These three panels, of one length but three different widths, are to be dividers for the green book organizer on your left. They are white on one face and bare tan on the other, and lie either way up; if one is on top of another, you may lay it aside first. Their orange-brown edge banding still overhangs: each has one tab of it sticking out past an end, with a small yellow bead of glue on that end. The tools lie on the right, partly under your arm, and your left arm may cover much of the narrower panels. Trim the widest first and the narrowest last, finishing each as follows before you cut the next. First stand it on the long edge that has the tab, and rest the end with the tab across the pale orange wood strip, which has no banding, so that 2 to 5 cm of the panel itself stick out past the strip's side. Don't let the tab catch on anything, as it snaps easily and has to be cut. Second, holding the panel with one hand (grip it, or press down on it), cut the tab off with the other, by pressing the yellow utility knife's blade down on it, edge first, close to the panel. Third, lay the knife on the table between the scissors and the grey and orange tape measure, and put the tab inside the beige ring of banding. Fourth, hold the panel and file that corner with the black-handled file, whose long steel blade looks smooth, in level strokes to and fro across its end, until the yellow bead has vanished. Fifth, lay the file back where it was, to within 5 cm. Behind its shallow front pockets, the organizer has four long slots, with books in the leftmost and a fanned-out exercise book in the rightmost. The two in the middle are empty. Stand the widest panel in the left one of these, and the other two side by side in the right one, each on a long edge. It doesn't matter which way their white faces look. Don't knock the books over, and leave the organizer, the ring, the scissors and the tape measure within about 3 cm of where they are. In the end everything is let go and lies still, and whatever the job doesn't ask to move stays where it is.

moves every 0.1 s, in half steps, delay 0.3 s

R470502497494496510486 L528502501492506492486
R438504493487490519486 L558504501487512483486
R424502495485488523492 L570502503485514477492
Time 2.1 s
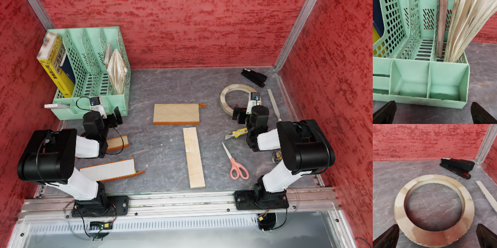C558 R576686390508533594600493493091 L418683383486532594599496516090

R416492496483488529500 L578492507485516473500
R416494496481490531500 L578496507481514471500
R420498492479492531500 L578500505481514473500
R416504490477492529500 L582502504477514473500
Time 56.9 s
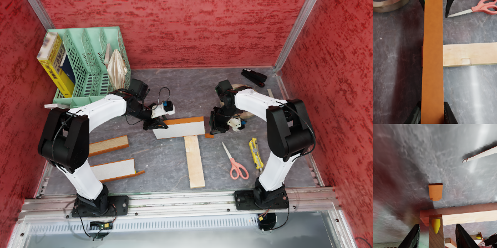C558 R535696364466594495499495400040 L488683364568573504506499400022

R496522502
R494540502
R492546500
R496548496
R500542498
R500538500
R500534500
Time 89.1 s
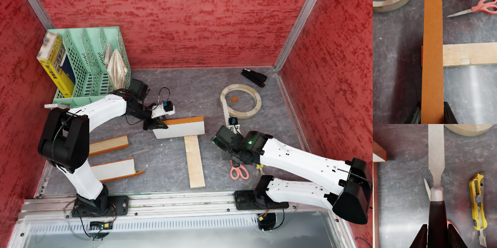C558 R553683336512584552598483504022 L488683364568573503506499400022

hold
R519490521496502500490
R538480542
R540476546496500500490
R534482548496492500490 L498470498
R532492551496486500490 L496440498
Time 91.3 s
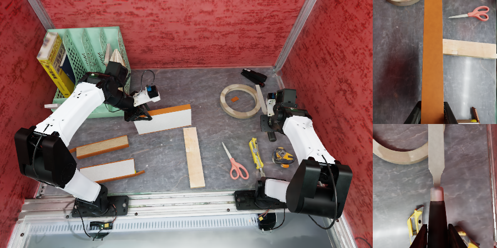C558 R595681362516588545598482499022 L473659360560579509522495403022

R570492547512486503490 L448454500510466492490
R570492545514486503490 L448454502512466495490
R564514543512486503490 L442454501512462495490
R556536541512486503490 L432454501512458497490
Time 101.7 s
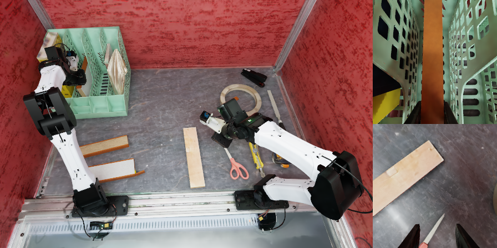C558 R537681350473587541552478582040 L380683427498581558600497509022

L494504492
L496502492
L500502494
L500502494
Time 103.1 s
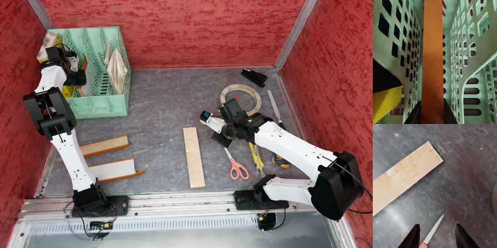C558 R537681350473587541552477582040 L380683426495581558600499509022

hold
L500504498498500500523
L500504498498500500523
L500502498498500500520
L500508498
L500516498
L500516500
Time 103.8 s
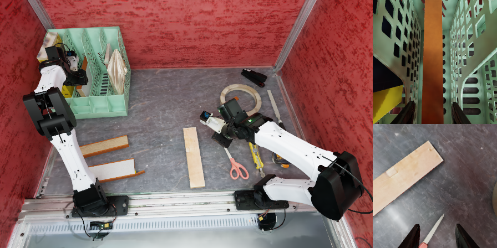C558 R537681350473587541552477582040 L380682426495581558600499509043

R470504491498492502540 L500500500
R441508483496486502540 L500486502
R419512478496482504531 L500472502
R434508493498490504511 L500484500
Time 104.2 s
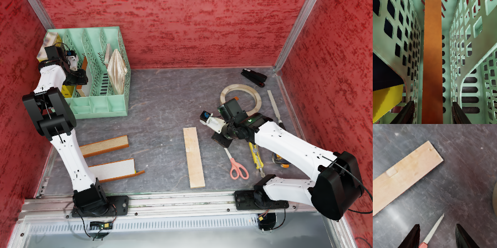C558 R537681349473587541552477582049 L380681426495581558600499509044

R432500499500492508506 L502488496
R422496499500490508500 L502490492494500498500
R406498494500486508500 L502478496
R426500497500490508500 L500488498
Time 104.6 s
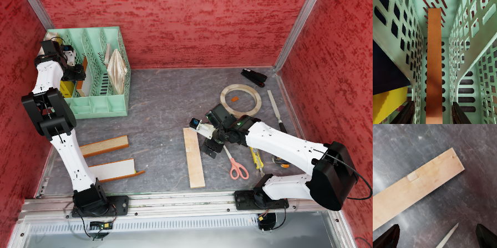C558 R528684344470589535543480588089 L380675427494580560600500509044

R428502497500490508500 L503486484494500498500
R422502495500490508500 L503488472492500498500
R404502490500484508500 L506480460492500498500
R422502495500488508500 L503472468
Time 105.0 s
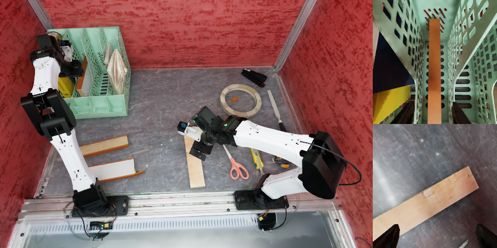C558 R517685342467589531536482592090 L380668427494580560600500509044

R424502495498490508500 L504474448
R418502490496488508500 L503490428
R403506484496484508500 L502506410
R421506487496486508500 L497498442
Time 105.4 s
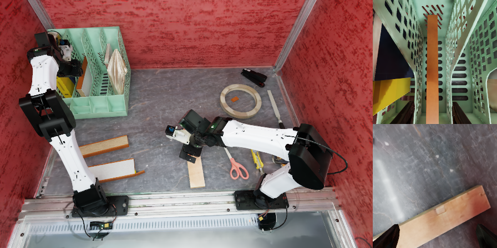C558 R506686339463589527529483594090 L382665423495581558600500509044

R425508487496486508500 L496492452506500500500
R419506486494486508500 L500494452508502500500
R403508482494482508500 L507502430
R421508485496486506500 L504500448
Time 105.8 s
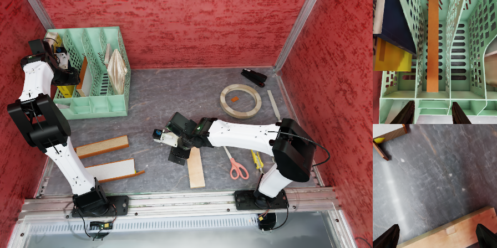C558 R494687336460589523521485596090 L382664409494583555600500510044

R425510483494484506500 L510492458506508498500
R423510483494484504500 L518496463504512496500
R407512480494480504500 L526508447498516494500
R429516479494484502500 L522508457498514494500
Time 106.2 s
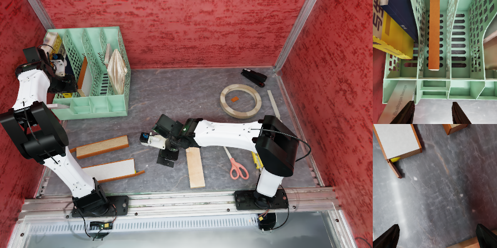C558 R483688334457589518514487598090 L383663398494583555599501510044

R435520475492482500500 L532508459494520492500
R433522475492480500500 L542510460490524490500
R415522474492478500500 L552516450487530485500
R435522475494480500500 L544518456489524487500
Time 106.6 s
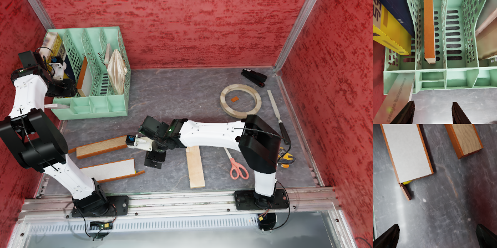C558 R470688331454588513508489599090 L386661392497583556600501505044

R437524473492480498500 L548516452489526485500
R435524473492480496500 L552516450489528485500
R417524472492478498500 L558516445487532483500
R441528473492480496500 L548516454489524483500
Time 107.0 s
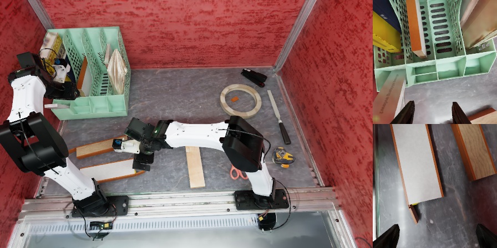C558 R459689328451587508499491600090 L391661387505584553600499493044

R447532470492480494500 L550514452489526483500
R445532472492480494500 L552516448489526481500
R433530473492478496500 L556514444489528481500
R445534472492480496500 L552512450491524482500
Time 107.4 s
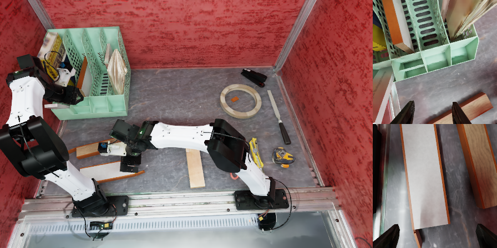C558 R447690325450587502491492599090 L397660382514586549598495481044

R475536477492484492500 L550510454493524482500
R499534484492490490500 L546512458493522482500
R506528490494492492500 L544514460493518482500
R504524494494494494500 L540512466493516482500
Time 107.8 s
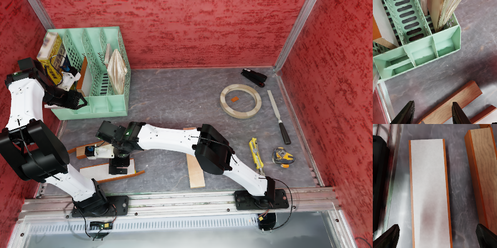C558 R436690323449586497484494598090 L403660376523587544595490469044

R500524496496494496500 L533512469493512484500
R498524496496496498500 L531510473495512484500
R500524498 L529510473495510484500
R500518500 L529510473495510484500
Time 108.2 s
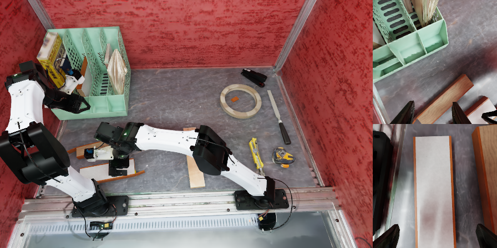C558 R436691321451587495481495598090 L407660372530586541591487462044

R500510502 L529510473495510484500
R500506502 L525510479495506486500
L521512483495504488500
L517510487495502488500
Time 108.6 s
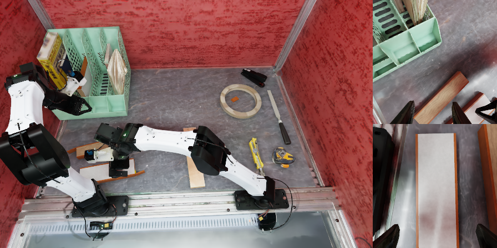C558 R436693321452588493480497598090 L409660369533586539589485457044

L517510489495502488500
L517510489495502488500
L517510489495502488500
L512510491494500490500
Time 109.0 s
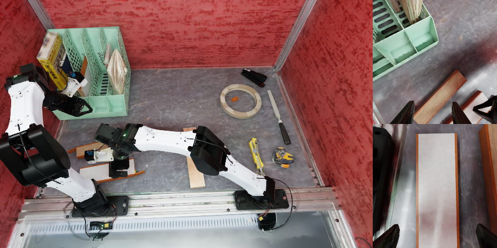C558 R436694320452587492479497598090 L410660368535586538588484456044

L508508492496500492500
L504506498
L500504500
hold
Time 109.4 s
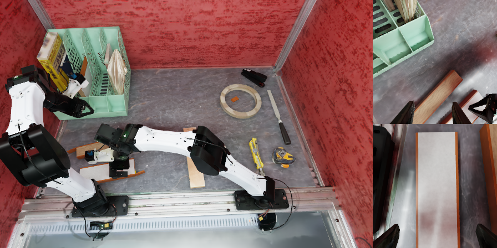C558 R436694320452587492479497598090 L412661367538585536587480455044

hold
hold
hold
hold
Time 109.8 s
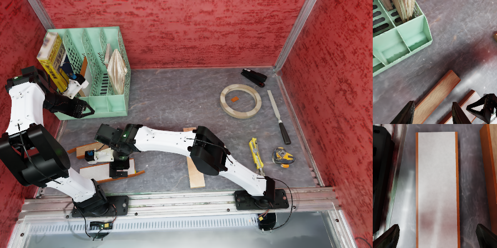C558 R436694320452587492479497598090 L412661367540584536587478456044

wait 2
R500520500
R502538502
R502540502
R496532504
R488522503
R490524504
R494526502
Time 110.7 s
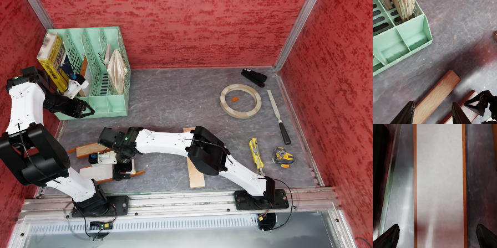C558 R437700320454588492479498598090 L412661367540584536587478456044

R496528502
R494522502
R496522502
R496526500
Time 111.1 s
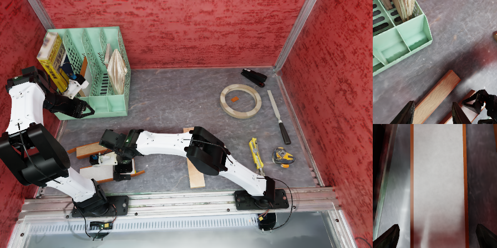C558 R437703320452588492479497598090 L412661367540584536587478456044

R498530500
R500530500
R500524500
R500518500
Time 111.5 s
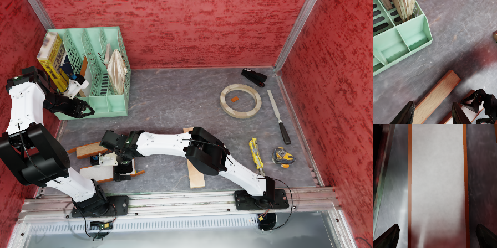C558 R436704320451587493479497598090 L412661367540584536587478456044

R498514500
R500514502
R500514500
R500512500
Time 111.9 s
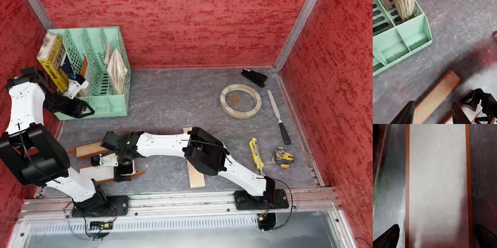C558 R436706320451587493479497598090 L412661367540584536587478456044

R500508500
hold
hold
R498496500
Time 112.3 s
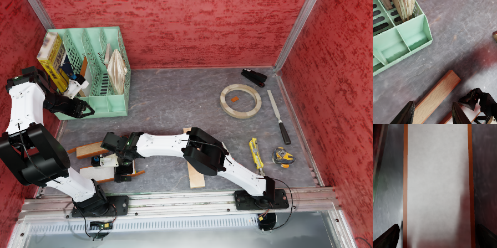C558 R436708320452587492479497598090 L412661367540584536587478456044

R498496500
R498496502
R498496502
R498496500
R498496500
R498496500
R498496502
R498496500500500500460
R498496500500500500460
R500496500500500500460
R500498500500500500460
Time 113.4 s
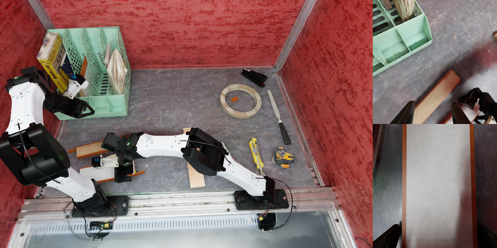C558 R436708320452588492479497598081 L412661367540584536587478456044

R500496500500500500460
R504468502
R508438504
R510414504
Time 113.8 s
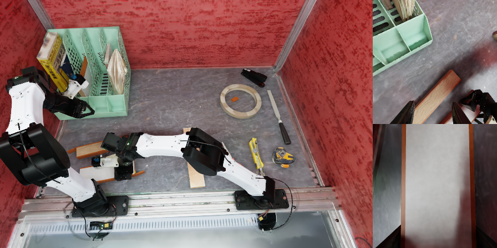C558 R436708321452588492479497598074 L412661367540585536587478456044

R518392511504498506490
R523374517507496512490
R523366519509496518490
R537368528515494527490
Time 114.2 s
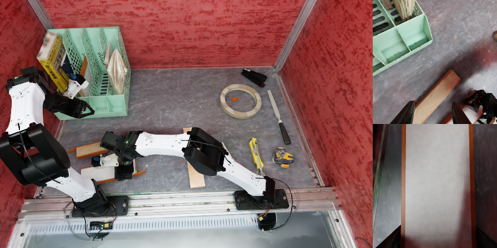C558 R438706320457590491479499598074 L412661367540585536587478456044

R551382534521490533490
R556404537522488535490
R550410544528486541490
R540410548532484547490
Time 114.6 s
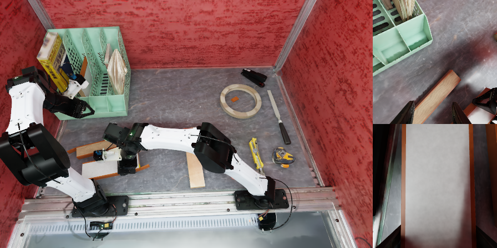C558 R445696323455589493478497598074 L412661367540585536587478456044

R534406544532484547490
R528406543534484548490 L530496493498506498506
R526406541536484548490 L559494485496514496506
R532414539536482546490 L583490478494520494500
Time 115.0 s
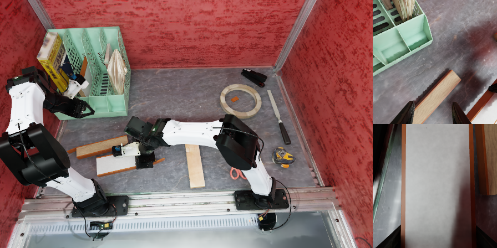C558 R459692328450586498475487596074 L412661367540585536587478456044

R517424529528486539490 L571490475494516494500
R515426529530486537490 L574488467492514494500
R519430529532486537490 L580490461490514492500
R537434532534484538490 L594490458486516489500
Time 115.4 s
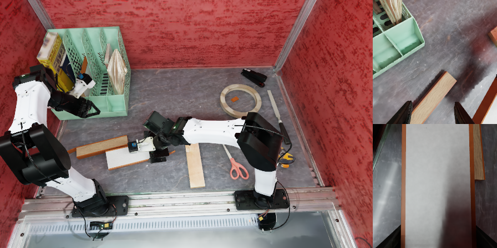C558 R469687334440580506472473592074 L419661367543585532583478449049

R523432525529488533490 L576494461488512489500
R521430529532488535490 L574492461486510489500
R521432529536486536490 L578492459486512489500
R537440530538486536490 L594488456486516489500
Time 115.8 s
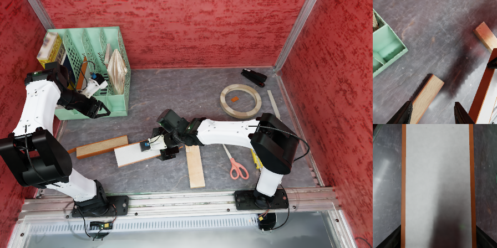C558 R478686338435575511471462588074 L431659365547585526577476441049

R523440525533488531490 L576490461488512489500
R521438529537488532490 L572486461488512489500
R521438527539486532490 L576486461486512489500
R535442528543486530490 L590484460486516491500
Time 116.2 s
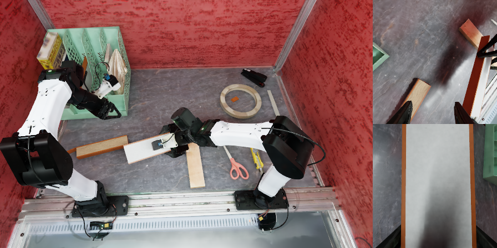C558 R486686342430570517471451582074 L442659362550585518571472436049

R523442523535488528490 L574482467488512491500
R521442525539488526490 L569480471488510491500
R523442525543488528490 L573484469486512491500
R537448526545488526490 L588486466484516491500
